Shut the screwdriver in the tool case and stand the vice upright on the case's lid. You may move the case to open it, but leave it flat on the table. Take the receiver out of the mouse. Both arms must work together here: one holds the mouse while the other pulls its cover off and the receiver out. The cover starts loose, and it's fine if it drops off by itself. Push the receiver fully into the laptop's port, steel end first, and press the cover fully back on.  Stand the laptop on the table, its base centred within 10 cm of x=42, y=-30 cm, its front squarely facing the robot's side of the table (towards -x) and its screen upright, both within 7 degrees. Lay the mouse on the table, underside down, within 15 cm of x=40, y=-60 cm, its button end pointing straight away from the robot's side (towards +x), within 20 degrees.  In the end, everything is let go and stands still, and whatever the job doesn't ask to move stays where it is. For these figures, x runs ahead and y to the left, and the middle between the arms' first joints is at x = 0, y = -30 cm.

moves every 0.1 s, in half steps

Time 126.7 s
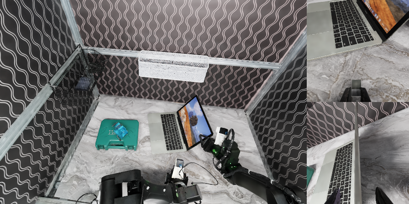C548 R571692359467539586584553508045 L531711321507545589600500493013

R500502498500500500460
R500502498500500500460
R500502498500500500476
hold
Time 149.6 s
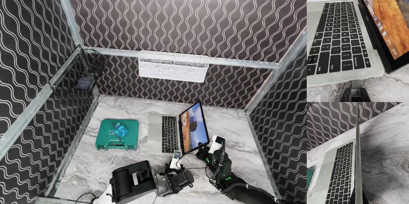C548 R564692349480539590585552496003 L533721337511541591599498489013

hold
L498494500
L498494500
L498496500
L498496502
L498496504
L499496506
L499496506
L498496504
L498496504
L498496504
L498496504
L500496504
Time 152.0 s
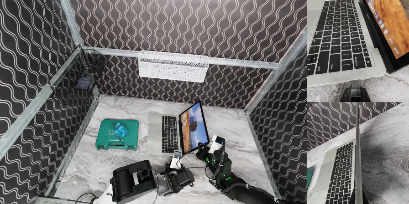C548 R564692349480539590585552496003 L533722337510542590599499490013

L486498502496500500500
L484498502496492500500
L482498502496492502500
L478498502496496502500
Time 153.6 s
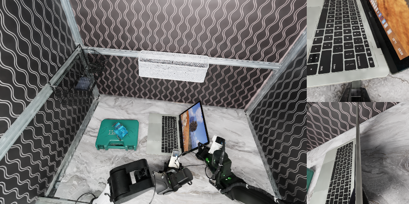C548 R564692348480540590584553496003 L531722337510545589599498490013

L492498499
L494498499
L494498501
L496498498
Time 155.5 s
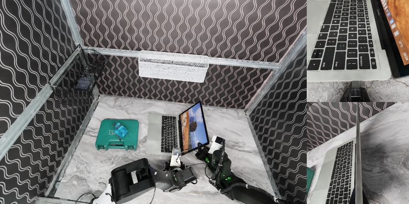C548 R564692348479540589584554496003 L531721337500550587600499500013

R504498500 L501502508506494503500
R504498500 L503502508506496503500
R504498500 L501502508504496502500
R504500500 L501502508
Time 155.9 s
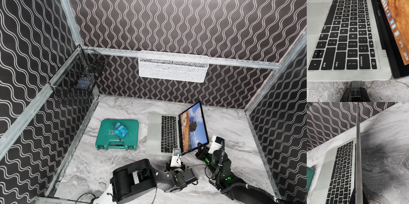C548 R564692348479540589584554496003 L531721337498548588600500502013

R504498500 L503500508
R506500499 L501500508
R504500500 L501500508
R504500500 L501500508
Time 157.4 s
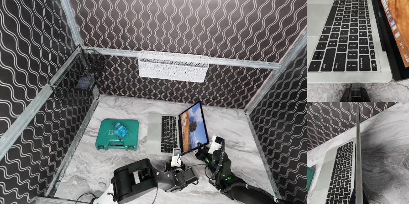C548 R564692348479540589584554496003 L531721338497547588600501503013

R506500499 L500500520
R504500500 L501500526498502496500
R504500500 L501500526
L499500528
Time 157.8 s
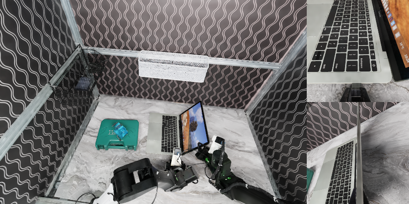C548 R564692349480540590585553495003 L531721338498547588600501501013

L497500528
L495498527499500494500
L495500525499500494500
L492500523499498494500
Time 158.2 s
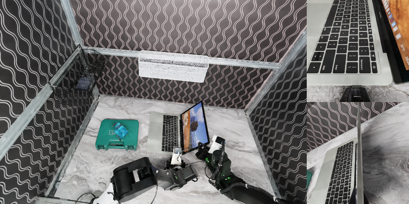C548 R565692349481539590585553495003 L532721340500548588600500500013

R498498498 L492500519
R496498496 L492500517
R496498496 L492500517
R496498496 L492500517
R496498498 L492500517
R496498498 L492500517
R498498496 L490500517
R498498498 L490500517
R498498498 L492500517
R498500498 L490500517
R496498498 L490500517
R498498498 L490500517
R498498498 L492500521
R498500498 L493500525
R498498498 L495500527500500496500
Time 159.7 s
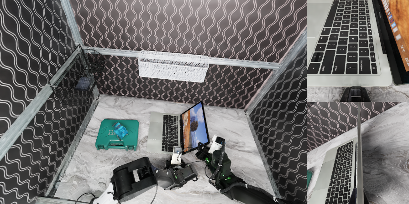C548 R565692349481539590585553495003 L532721340500548588600499500013

R498498498 L495500531
R498498498 L496498533
R496500496 L496498533
R496500496 L495498531
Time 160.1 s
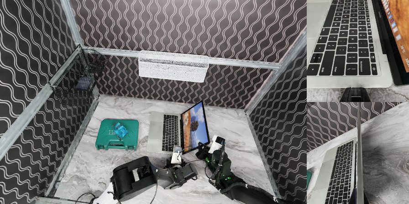C548 R565692349482539590585552495003 L532721341501548587600499499013

R496500496 L497498528502500496500
R496500496 L495498529
R496500496 L495498529
R494500497 L495500527
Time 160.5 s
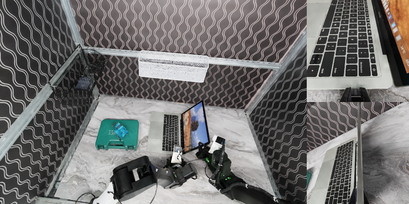C548 R565692349482539590585552494003 L532721342502548587600500498013

R494500497 L495500525
R494500497 L495500525501498494500
R494500497 L495500525501496494500
R494500497 L495500525501496494500
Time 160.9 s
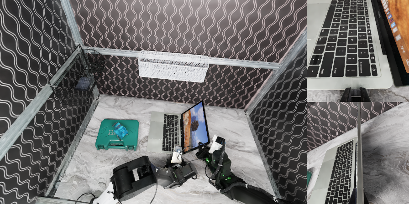C548 R565692349482539590585552494003 L532721342502548588600500498013

R494500497 L493500525501496494500
R494500497 L493500525501496494500
R494500497 L493500525501496494500
R494500497 L493500525501496494500
R494500497 L495500525501496494500
R494500497 L495500525501496494500
R494500497 L496500519
R494500497 L497500512502498496500
R494500497 L499500506500500498500
R494500497 L500500502500500500500
R494500497 L498500502500500500524
R494500497 L498500502500500500524
R494500497 L504502498498502500515
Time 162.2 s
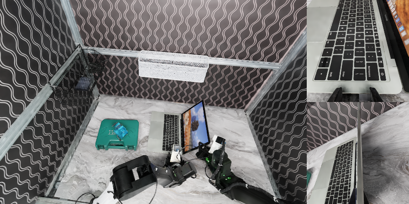C548 R565692349482539590585552494003 L530720343498546589600503501036

R494502497498496502497 L517506492495506494500
R494502497498496502497 L517506492495506494500
R494502497498496502497 L517506492495508494500
R494502497498496502497 L517506492495506494500
R494502497498496502497 L517506492495506494500
R494502497498496502497 L517502488495506494500
R494502497498496502497 L517500486495506494500
R492502497498496502497 L516494478495506494500
R494502497498496502497 L515486470495508494500
R494502497498496502497 L514482466495508494500
R494502497498496502497 L514480462495508494500
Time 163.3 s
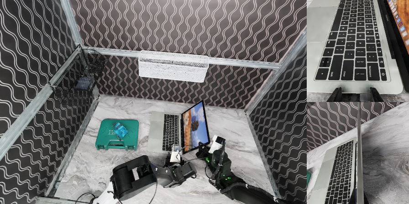C548 R565692349482539590586552494003 L530720343497546589600502502037

R494502497498496502497 L516480462495508494500
R492502497498496502497 L516480464496508496500
R494502497 L516478466496510496500
R494502499 L516480466496510496500
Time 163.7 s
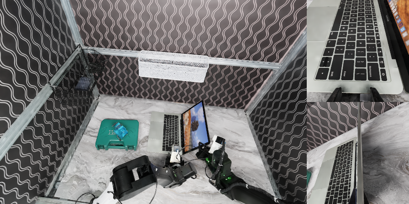C548 R565692349482539590586551495003 L530720343497546589600502502037

R494502499 L516480466496510496500
R494502499 L517480468496510496500
R496502498 L517482470496510496500
L525496475493512493500
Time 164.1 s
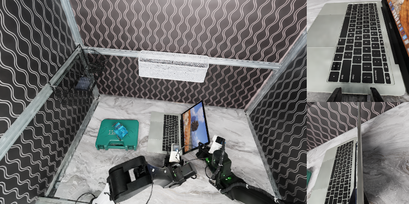C548 R565692349482539590586551495003 L528715342494544590600504504037

L531514474489514493500
L526522479489512493500
L523520487489510493500
L517518494491506495500
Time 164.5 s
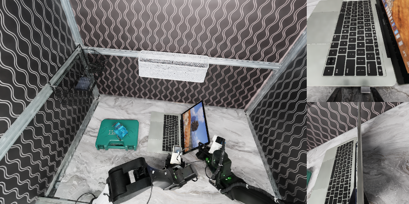C548 R565692349482539590586551495003 L530716339498546589600503501037

L514512496493504495500
L510508499
L508506501
L506504501
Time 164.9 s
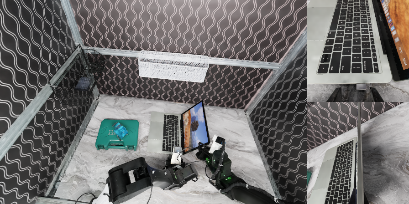C548 R565692349482539590586551495003 L531717339501548587600501499037

L502504502
L502502502
hold
hold
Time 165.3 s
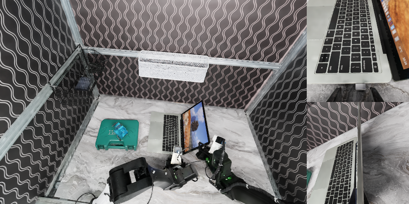C548 R565692349482539590586551495003 L531718339501549587600500499037

hold
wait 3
L498492496
L497484492
L494462481
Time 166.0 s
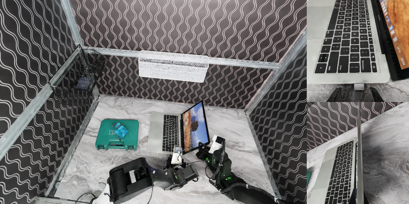C548 R565692349481539590586551495003 L532718338501549587600501499037

L493440471
L476418464498502502500
L460400464498504500500
L457418477
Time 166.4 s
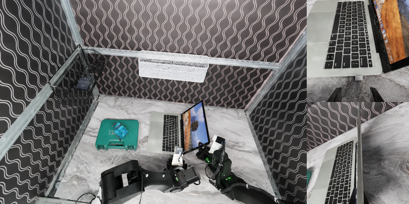C548 R565692349481539590586551495003 L530707334503549587600500497037

L437442477492506505500
R502500500498498502497 L425466474487510511500
R504500500 L412468469483514514500
R506500497498496500497 L414456469483518510500
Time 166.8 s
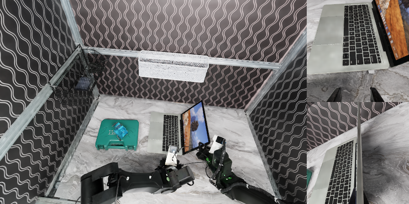C548 R565692349481540590585552495003 L521700329506553585600501493037

R508500497498494498497 L413454473483520508500
R510498497498494498497 L409460474483522510500
R506498497498494496497 L433480479485518510500
R506498497499494494497 L435484477487520511500
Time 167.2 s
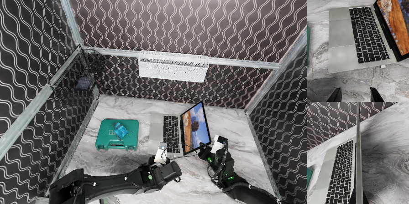C548 R567692349479541589585553496003 L511691327512557581599499486037

R508496497499492494497 L431484475487522511500
R512496497499492494497 L412478471487524511500
R508496497499492494497 L433478477491518507500
R508496497499494492497 L437480475493522507500
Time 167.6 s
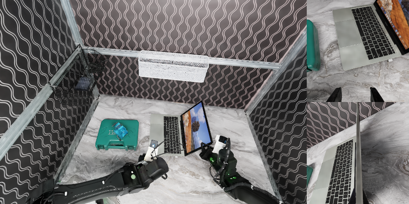C548 R568692348476542588585553498003 L501685325518560578598499478037

R510496497499492492497 L432488471491524511500
R512496499499492492497 L416482469491526511500
R510498499499492492497 L437482475495522507500
R512496499499492492497 L440486470495526507500
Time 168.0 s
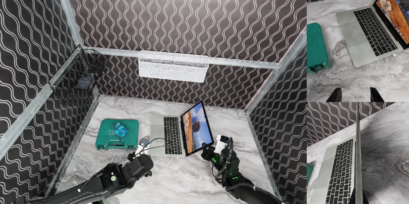C548 R570692348474543587585553500003 L490678322525560576596498471037

R518498496499490492497 L436494469493528511500
R520498496499488492497 L432492467495528509500
R526498495499484490497 L442488468497528506500
R529498493499480490497 L456494469497528506500
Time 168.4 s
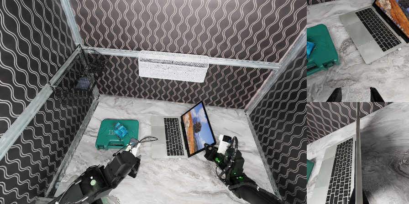C548 R573692347469544584585553503003 L480674320530560574593499463037

R533498492501474490497 L477506474495522509500
R533496492503468488497 L492508479497518506500
R532494495505462487497 L502506484496514504500
R526492495506456485497 L503502490500510500500
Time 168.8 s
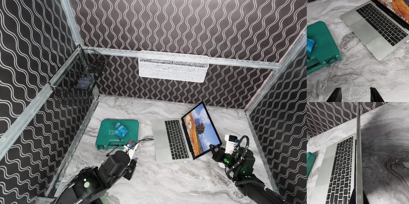C548 R580692345459545579583554512003 L477675318532563571591501458037

R518488502510452485497 L503498492500508498500
R510482503514446484497 L503498494502506498500
R503476510518444484497 L502498496
R497472512524442483497
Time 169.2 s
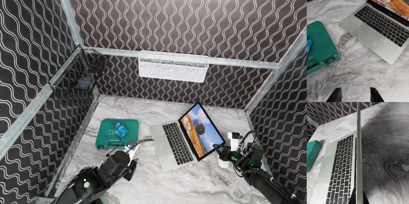C548 R583693346445546569579554527003 L478675318534563570590501456037

R490468519528444483497
R488460523534444482497
R487456528538446480497
R487454532542450477497 L498504500
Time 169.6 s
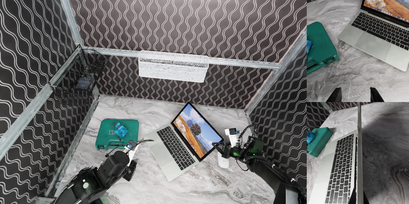C548 R581692347430546555572552547003 L478675317534563570589501455037

R486450534548452477497
R486448538551454474497
R483446542555456474497
R483444548559458473497
